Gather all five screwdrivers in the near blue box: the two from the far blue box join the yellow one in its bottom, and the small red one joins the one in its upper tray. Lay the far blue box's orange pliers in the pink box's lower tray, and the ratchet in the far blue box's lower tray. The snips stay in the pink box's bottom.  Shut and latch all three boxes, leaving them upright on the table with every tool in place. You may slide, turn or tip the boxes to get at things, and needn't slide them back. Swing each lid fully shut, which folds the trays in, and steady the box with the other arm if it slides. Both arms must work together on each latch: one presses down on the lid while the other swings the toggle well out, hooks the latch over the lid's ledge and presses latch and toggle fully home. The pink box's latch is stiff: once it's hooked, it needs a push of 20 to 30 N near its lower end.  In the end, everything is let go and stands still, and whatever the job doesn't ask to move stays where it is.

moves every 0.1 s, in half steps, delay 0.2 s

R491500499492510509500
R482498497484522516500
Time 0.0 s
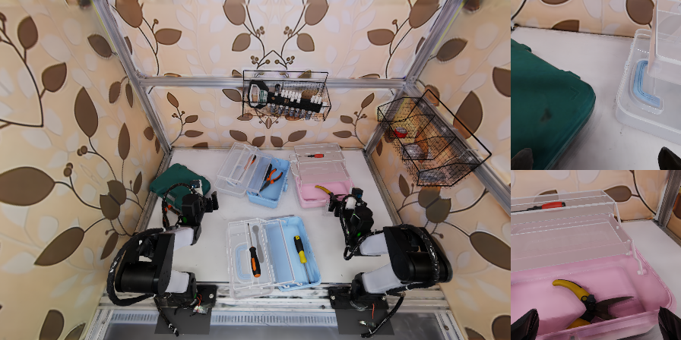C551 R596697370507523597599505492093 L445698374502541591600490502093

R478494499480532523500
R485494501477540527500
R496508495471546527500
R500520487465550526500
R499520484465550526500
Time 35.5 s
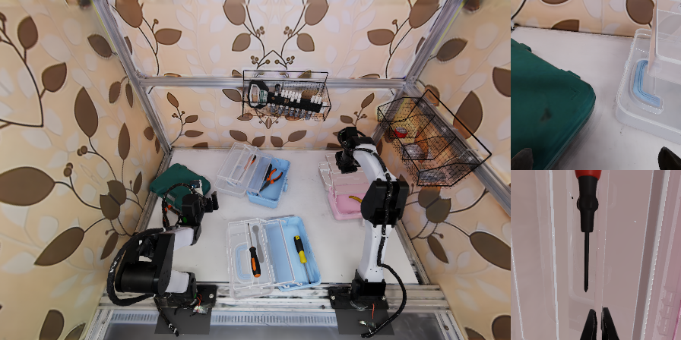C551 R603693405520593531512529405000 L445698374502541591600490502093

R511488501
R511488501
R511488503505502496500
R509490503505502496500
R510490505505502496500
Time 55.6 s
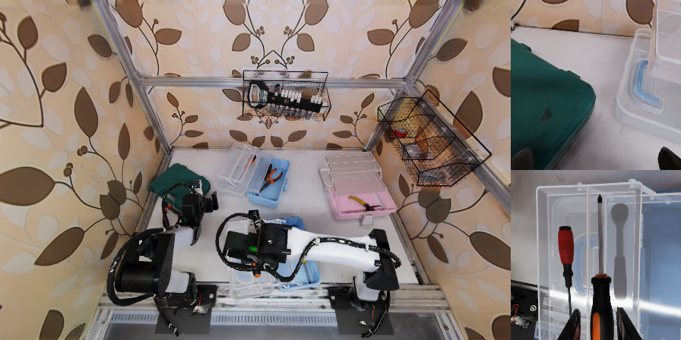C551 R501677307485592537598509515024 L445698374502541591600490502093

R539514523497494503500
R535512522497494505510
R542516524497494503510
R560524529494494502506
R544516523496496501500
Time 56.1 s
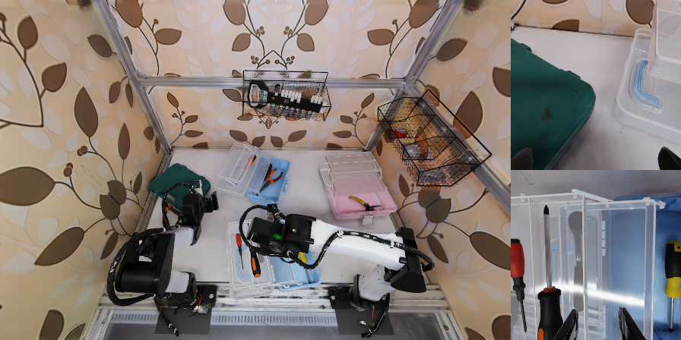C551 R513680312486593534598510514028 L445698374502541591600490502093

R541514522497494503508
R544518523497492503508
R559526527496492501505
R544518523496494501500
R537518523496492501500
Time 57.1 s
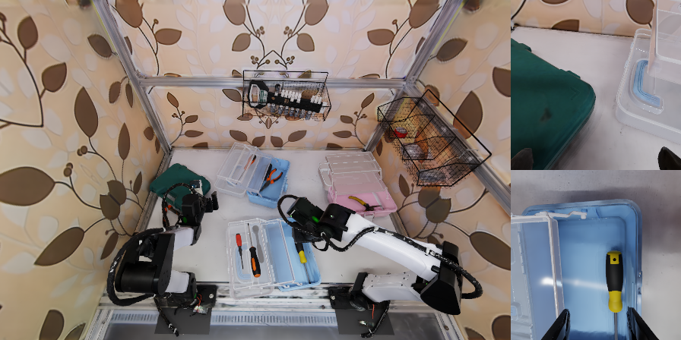C551 R542688323486595528599511511042 L445698374502541591600490502093

R520518516496490501500
R518516517496492501500
R513512513498492501500
R506510513499492503500
R506510511499494503500
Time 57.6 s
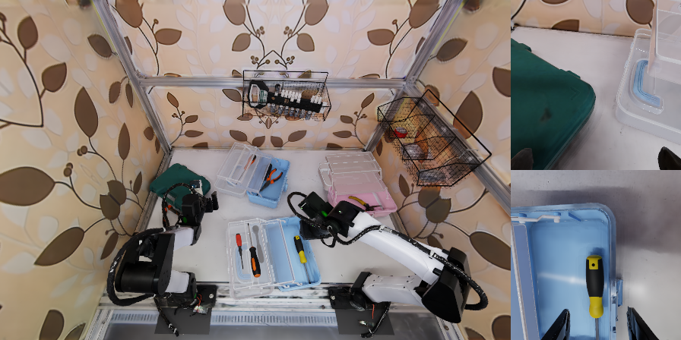C551 R549691326486596525599511513042 L445698374502541591600490502093

R506510511
R506508511
R506508511498494501500
R501506508
R496506506
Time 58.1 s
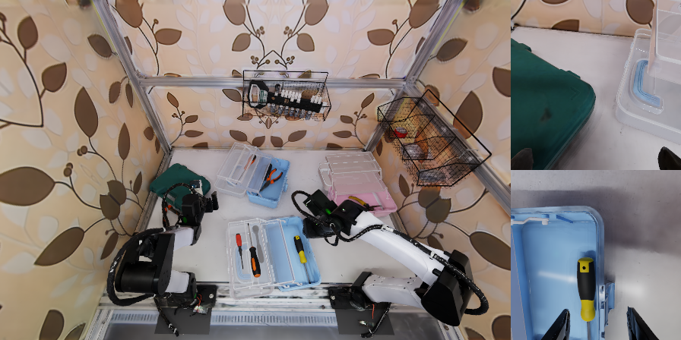C551 R552692328485596524598511514042 L445698374502541591600490502093

R493506504
R493506504
R493506504
R493506504
R495506504
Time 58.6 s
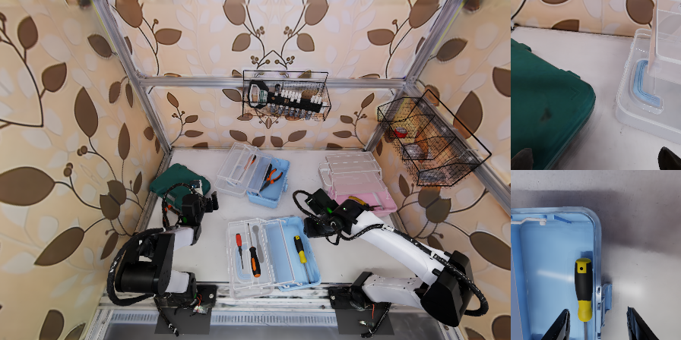C551 R553693328485596524598512516042 L445698374502541591600490502093

R497506503
R499504503
hold
hold
hold
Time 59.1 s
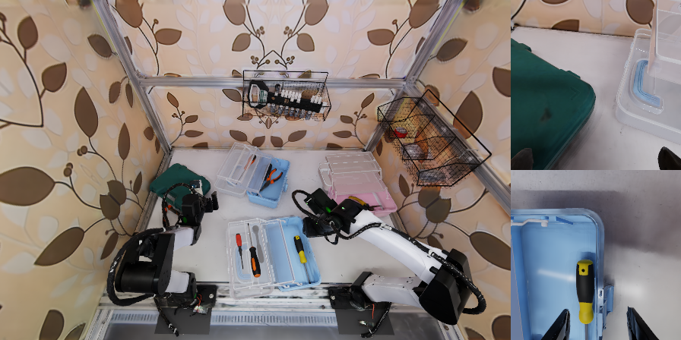C551 R552693329484596523598512517042 L445698374502541591600490502093

hold
R499528509
R497548516
R497556516
R491548518
R485534520506500504500
R485530520506502504500
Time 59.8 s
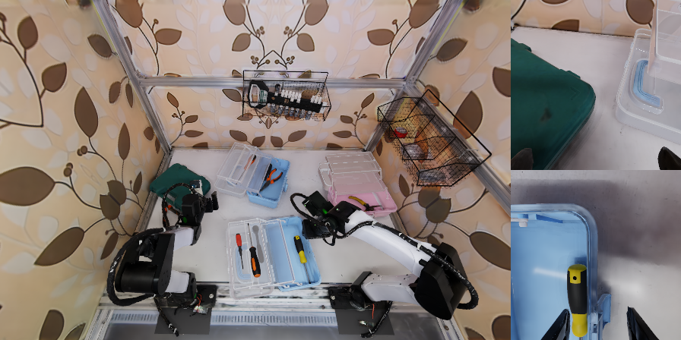C551 R553701330486597521598510516042 L445698374502541591600490502093

R489526516
R490518514
R493514511
R494514508
R496516508
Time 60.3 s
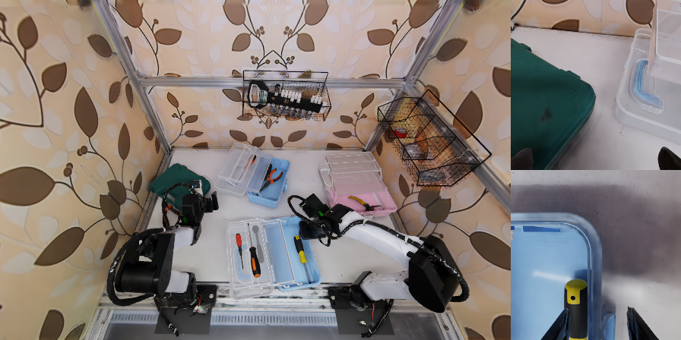C551 R551707332485596522598511516042 L445698374502541591600490502093

R496518508
R496518508
R497512505501502502460
R499506503501502502460
R499500503501500502481
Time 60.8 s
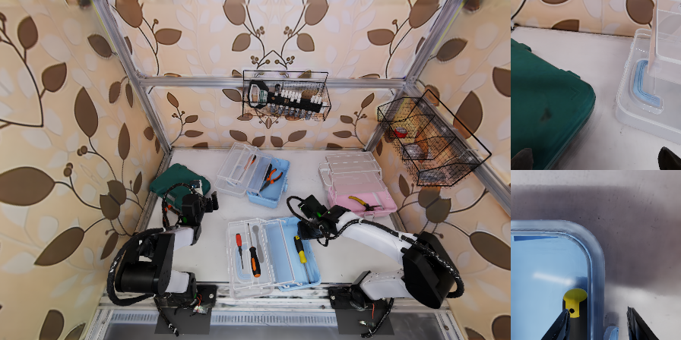C551 R550710333485596522598512516031 L445698374502541591600490502093

R501500502502502499492
R501500502502502499492
R501500502502502499492
R501500502
R501502502
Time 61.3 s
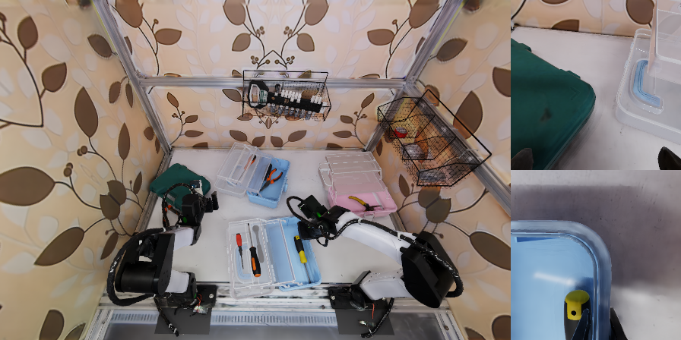C551 R550710333484596522598513516009 L445698374502541591600490502093

R501502502
R503500501
R503500503
R503500503
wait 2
R502494499501502502492
R501488496500504506492
R499488477500510506492
R498488461500518506492
R494488445499526504492
R489488436499528504492
R487488441497524509492
R486490446496518514492
R492492469495510523492
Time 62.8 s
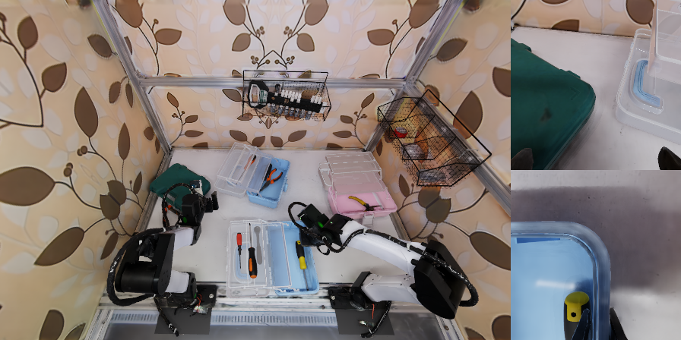C551 R551710326487596527599512504009 L445698374502541591600490502093

R494494489496504533492
R493496498495500542492
R491496499495498548492
R491498497495496548492
R492500494495494548491
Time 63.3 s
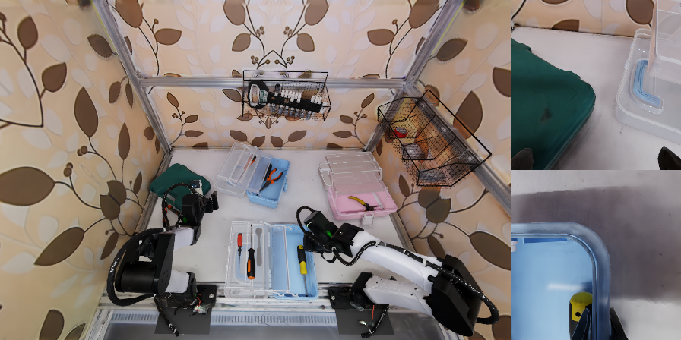C551 R552710323476593529597525498010 L445698374502541591600490502093

R491500492495494548491
R489500493494492546491
R487500492495492542491
R483496493496492539491
R482498491497492537491
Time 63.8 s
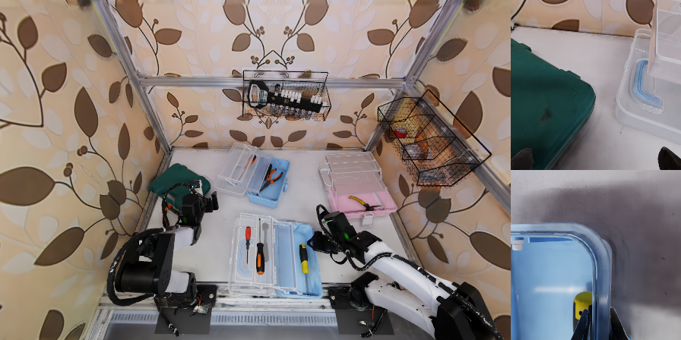C551 R555710323454584530587548498010 L445698374502541591600490502093

R480498492497492537491
R480498490497492535491
R481498487497492535491
R483498487497492535491
R484498484497490535491
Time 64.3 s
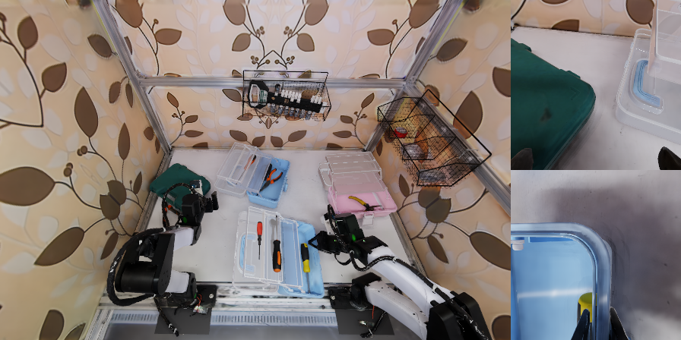C551 R556711324442575531579562498010 L445698374502541591600490502093

R482498483496490527491
R480496484496488518491
R482496485494490515491
R482496485494490513491
R484496484494492513491
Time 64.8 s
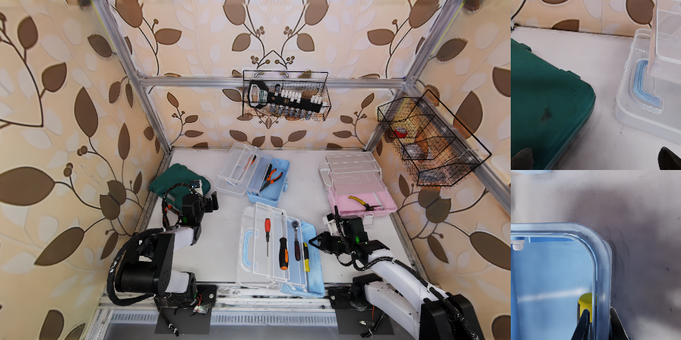C551 R556711324434568532571570498010 L445698374502541591600490502093

R484494482495492510491
R482494483493492498491
R480494484493494485491
R478492484493494473491
R482492485493496466491
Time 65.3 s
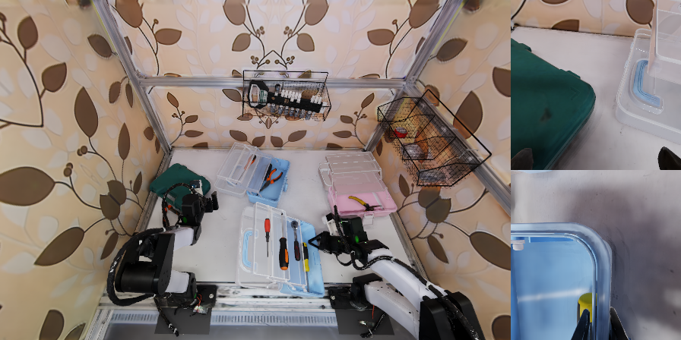C551 R555711324434569531572569499010 L445698374502541591600490502093

R487494487492500465491
R491494490492502465491
R491494490492502463491
R493494492492502463491
R495494491492504465491
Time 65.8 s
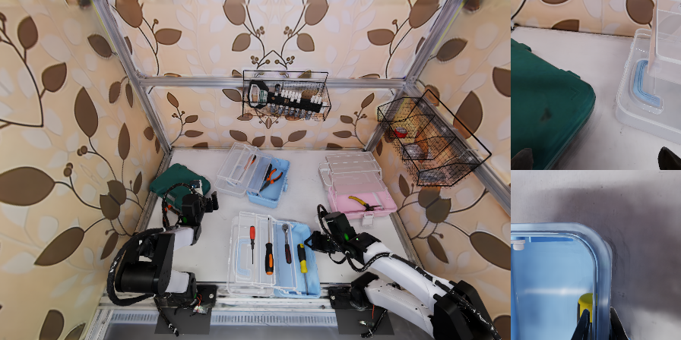C551 R552710324451582530586551501010 L445698374502541591600490502093

R497496491491504467491
R501500489490508470491
R501500489491508472491
R504500488492510475491
R505500490492508475491
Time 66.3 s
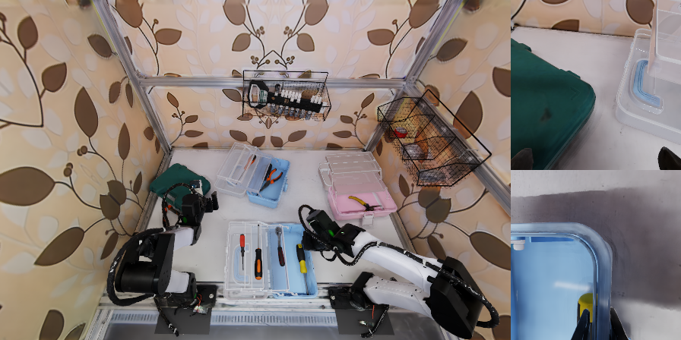C551 R549710324471591529596529503010 L445698374502541591600490502093

R507500489493506473492
R507500489493506473492
R509500489494506481532
R509500489494504487532
R510498491496504493522
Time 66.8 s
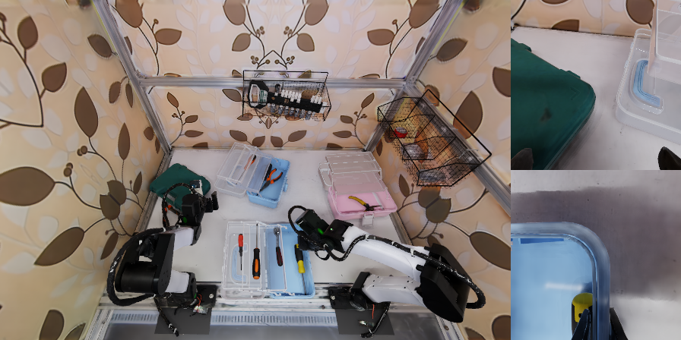C551 R548711323484595528599516501013 L445698374502541591600490502093

R507492496
R506490498
R502490499
R499488504
R498488507
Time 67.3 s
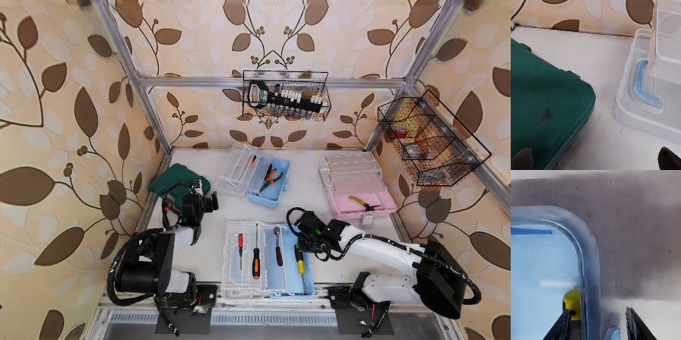C551 R550712322489596524599512498040 L445698374502541591600490502093

R503478501
R504466494
R505450490
R508442485
R513438481
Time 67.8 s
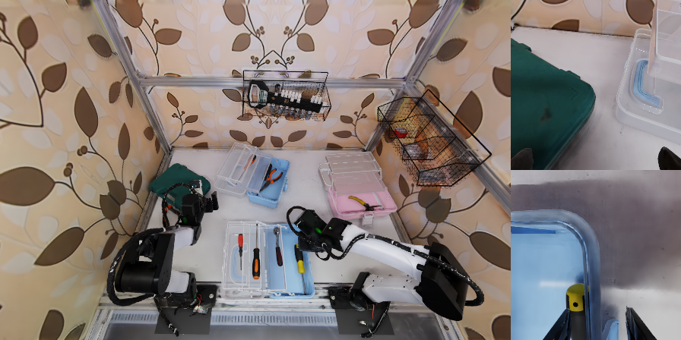C551 R550708322489596525599512498040 L445698374502541591600490502093

R517438475
R518436473496500495500
R520434472496500495500
R518458479496500495500
R516484484496502495500
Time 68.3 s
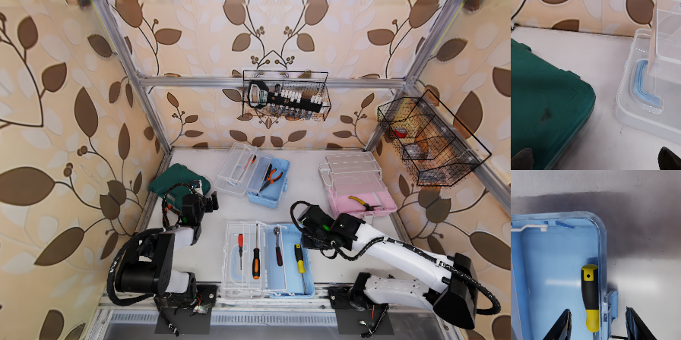C551 R550694319487595527599514499040 L445698374502541591600490502093

R515504489496502493500
R508506493
R505504496
R502504499
hold
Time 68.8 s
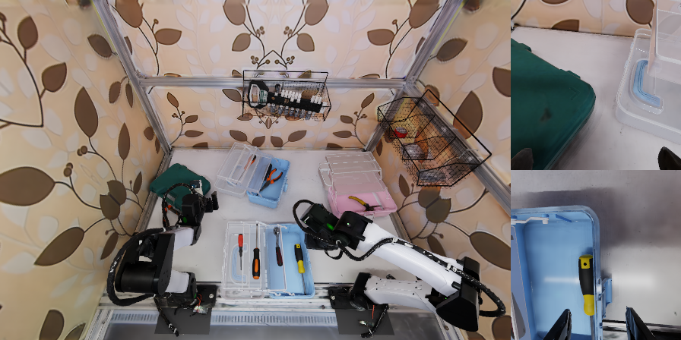C551 R552690317489596526599512498040 L445698374502541591600490502093

hold
R490504528500504500500
R481506557500508500500
R470504582501510502500
R462498595504510505500
R458494596504506507500
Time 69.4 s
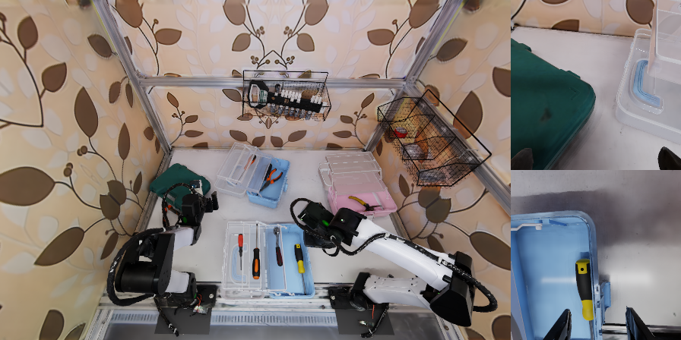C551 R551691320493597524599509494040 L445698374502541591600490502093

R459496594504506507500
R461496593504506507500
R463498592504506507500
R463498592504506507500
R463500592504508507500
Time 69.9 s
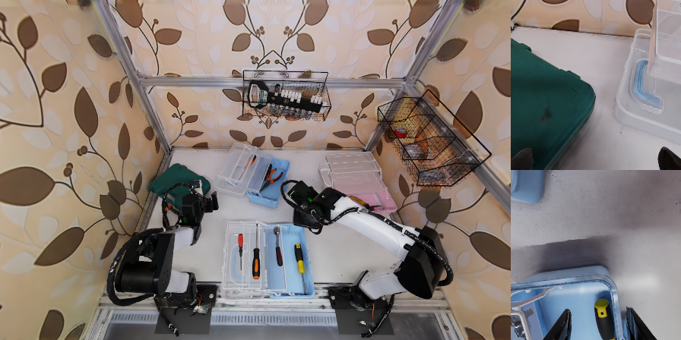C551 R546692337495597525599508486040 L445698374502541591600490502093

R463500592502508506500
R465502592502508506500
R467502591501510504500
R471504585499510504500
R475506578499510503500
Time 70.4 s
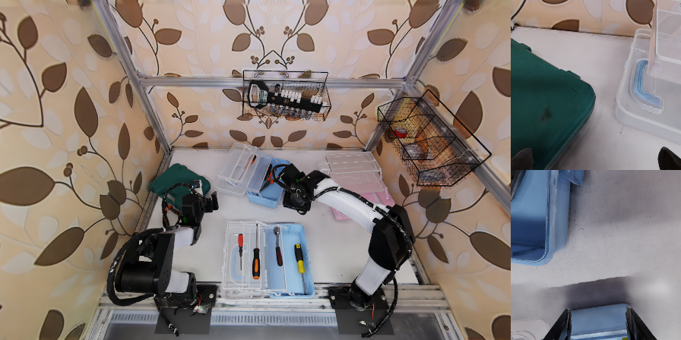C551 R538693357496596527597510479040 L445698374502541591600490502093

R486506553498508501500
R490508541496508501500
R495508535496508499500
R495506537498508501500
R497508535498508501500
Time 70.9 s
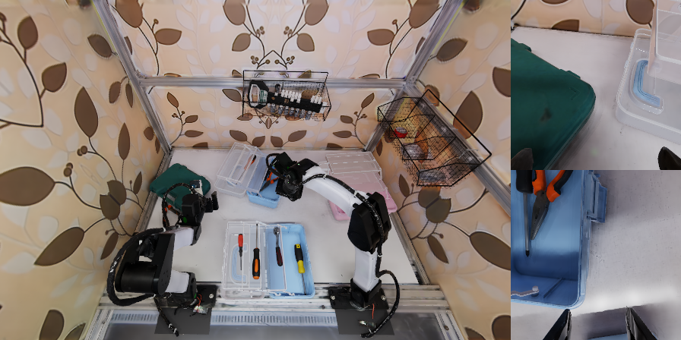C551 R533693370496596528596512474040 L445698374502541591600490502093

R501508527496506499500
R500508525496506499500
R501508523497506499500
R502510518497506499500
R502510518
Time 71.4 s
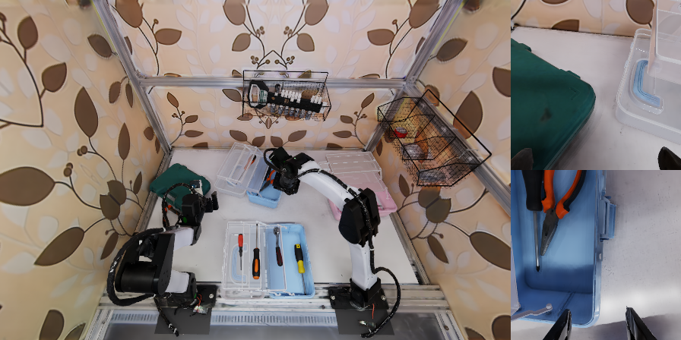C551 R531693376496596528595512471040 L445698374502541591600490502093

R502508520
R505508515
R508508510
R509508508
R506508506
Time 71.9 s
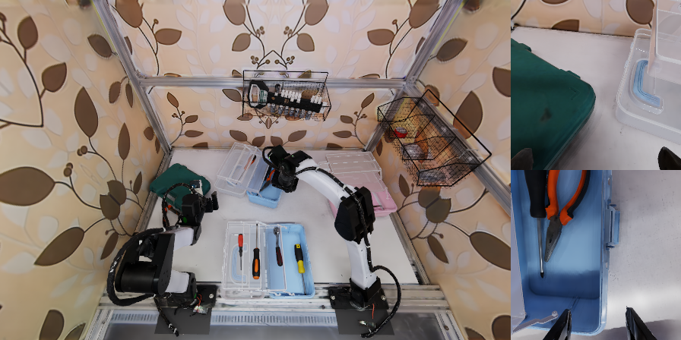C551 R530694379497596528595512470040 L445698374502541591600490502093

R507508508
R506508506
R503506503
hold
hold
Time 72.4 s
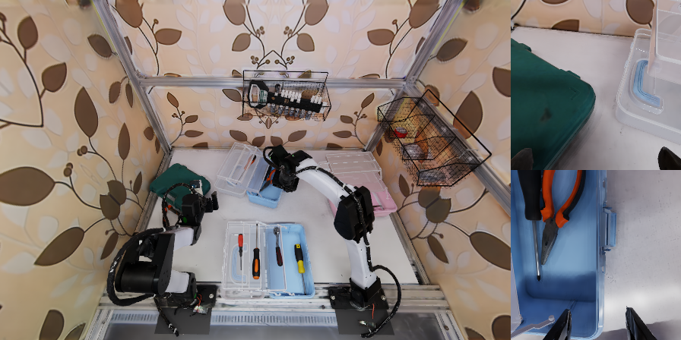C551 R531695380498596528594511469040 L445698374502541591600490502093

hold
R501524510
R506544517
R507554521
R506560517
R499552515
R494544513
R495536510
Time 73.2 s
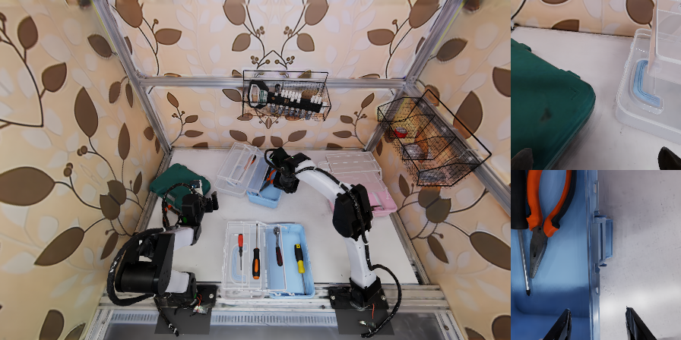C551 R532701382499596527594510466040 L445698374502541591600490502093

R496530508
R500528506
R499528504
R499530504
R499532503
